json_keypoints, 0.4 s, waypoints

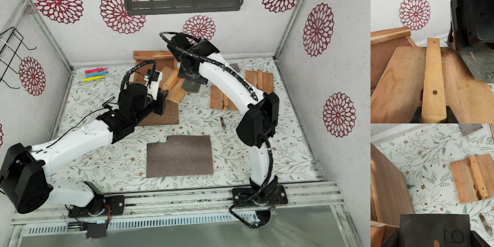R 417 -93 246, 58 -13 -81, -35 -93 -9, 64. L 335 33 250, 81 -48 -35, -51 -86 1, 19. Camera -186 -29 861, 53 -2 -85, -6 -100 -2
{"right": {"points": [347.7, -76.9, 342.7, 431.5, -53.9, 250.0, 402.5, -132.1, 242.2]}, "left": {"points": [237.9, 90.9, 291.4, 324.6, 16.5, 249.8, 344.7, 50.3, 249.6]}}

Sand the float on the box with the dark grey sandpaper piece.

{"right": {"points": [300.3, -58.3, 343.0, 382.1, -44.3, 248.1, 353.3, -115.9, 244.1]}, "left": {"points": [234.8, 91.4, 276.7, 323.1, 27.4, 225.8, 333.5, 44.5, 226.1]}}
